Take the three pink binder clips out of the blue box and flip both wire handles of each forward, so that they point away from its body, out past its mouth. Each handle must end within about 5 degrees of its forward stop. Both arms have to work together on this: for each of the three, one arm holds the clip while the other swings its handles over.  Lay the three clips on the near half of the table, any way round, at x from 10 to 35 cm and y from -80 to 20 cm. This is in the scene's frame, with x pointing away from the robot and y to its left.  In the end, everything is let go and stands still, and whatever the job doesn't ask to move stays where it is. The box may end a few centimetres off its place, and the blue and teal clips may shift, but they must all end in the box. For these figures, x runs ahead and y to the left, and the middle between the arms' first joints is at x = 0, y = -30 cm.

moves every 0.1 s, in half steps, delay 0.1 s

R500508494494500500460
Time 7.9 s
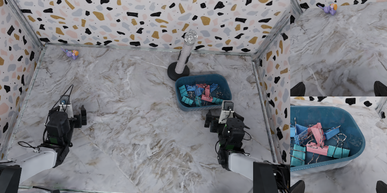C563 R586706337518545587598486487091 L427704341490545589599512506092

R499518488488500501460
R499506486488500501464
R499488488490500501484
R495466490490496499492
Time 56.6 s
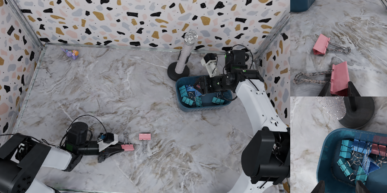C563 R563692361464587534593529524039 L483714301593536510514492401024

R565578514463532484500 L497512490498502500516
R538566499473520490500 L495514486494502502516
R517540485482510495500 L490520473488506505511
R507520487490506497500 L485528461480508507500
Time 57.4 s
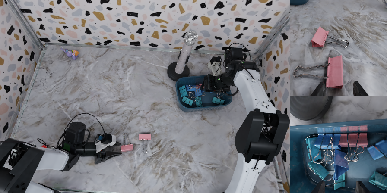C563 R571704364474594524597525507039 L479715299591541509516487402039

R502508494 L455414545491470511512
R502508494 L451416581493456514512
R502506496 L450450592485450519506
R502504496 L454476589479448517500
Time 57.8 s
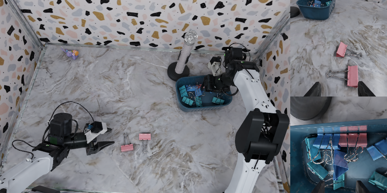C563 R571704363474594523597525506039 L472697309587541526531495405050

L466498560479462513500
L476506538482474507500
L485514517484484503500
L491516509486490501500
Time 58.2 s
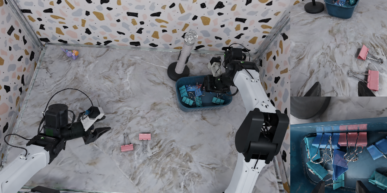C563 R571704363474594523597525506039 L468693319579548539547495412050

L494512504488494501500
L496510504490496499500
L496506504492496499500
L496506504494496498500
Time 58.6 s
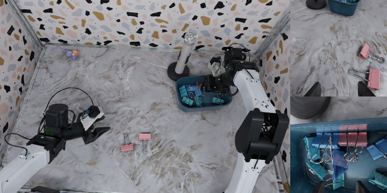C563 R571704363474594523597525506039 L467694319577550539549492413050

L498504504494498498500
hold
hold
hold
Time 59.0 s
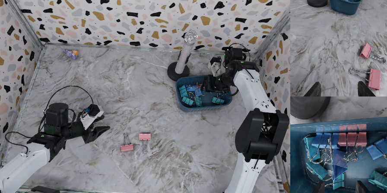C563 R571704363474594523597525506039 L467695320577551539550490414050

hold
hold
R494506506502502500500
R491510513504502500500
R487520513
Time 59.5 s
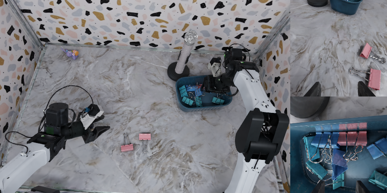C563 R571705363474594522597525506039 L467695320577551539550490414050

R487528515
R487532515
R485534513502498500500
R485528513
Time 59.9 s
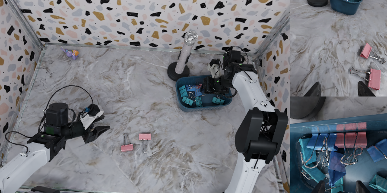C563 R571709363475594523597525504039 L467695320577551539550490414050

R487524511
R487518509500498500500
R489514509
R489512509500498500494
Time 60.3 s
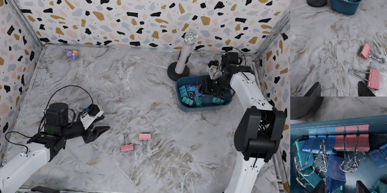C563 R571711364475594522597525505039 L467695320577550539550490414050

R489508509502498500494
R489504511502498500488
R489502511502498500488
R489502509502498500488
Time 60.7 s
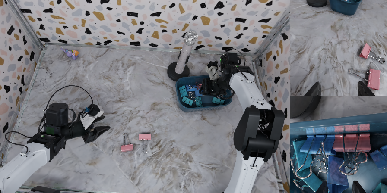C563 R571712364474594522597525504028 L467695320577550539550490414050

R489502509502498500488
R488502507502498500494
R490502507502498500494
R494498500498498500494
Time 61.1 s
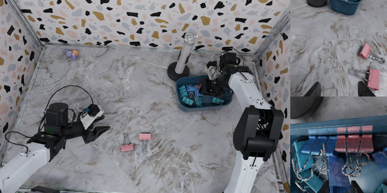C563 R570712364475594522597525505026 L467695320577550539550490414050

R498496494496498500504
R507480489
R515466485
R525452488502500500500
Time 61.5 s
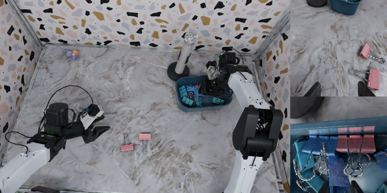C563 R569712364474594520597525505026 L467695320577550539550490414050

R531440490
R532440494508500499500
R528438498510500499500
R516444499510498499500
